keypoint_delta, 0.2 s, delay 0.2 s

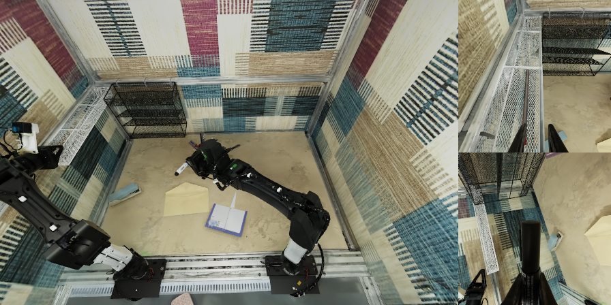R -170 618 457, -74 45 50, 32 89 -32, 16. L -601 491 423, -6 44 90, 100 2 6, 23. Camera 906, -2 78 63, 100 2 0

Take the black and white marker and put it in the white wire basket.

R500500500505514495495486505 L619493475552511486516513501
